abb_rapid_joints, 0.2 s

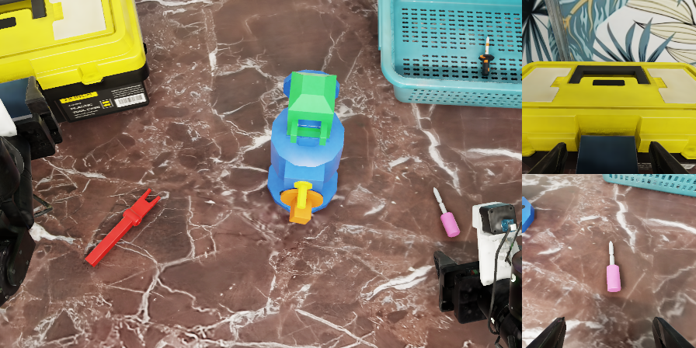R joints 9 45 7 -2 -1 -1, 246 -261 55, 75 14 -65, 18 -98 0, 75. L joints -5 83 31 41 -19 -4, 418 324 184, 95 24 -20, 25 -97 1, 73. Camera 7 -2 857, 41 1 -91, 0 -100 -1
T_ROB_R: MoveAbsJ [9.3,44.8,7.2,-1.8,-0.7,-0.6], vmax, fine, tool0;
T_ROB_R: g_MoveTo 75.2;
T_ROB_L: MoveAbsJ [-4.7,82.8,31.1,40.5,-18.7,-4.0], vmax, fine, tool0;
T_ROB_L: g_MoveTo 72.7;

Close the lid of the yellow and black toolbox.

T_ROB_R: g_MoveTo 75.9;
T_ROB_L: MoveAbsJ [-2.8,82.2,48.5,-2.1,-13.4,-10.0], vmax, fine, tool0;
T_ROB_L: g_MoveTo 74.0;
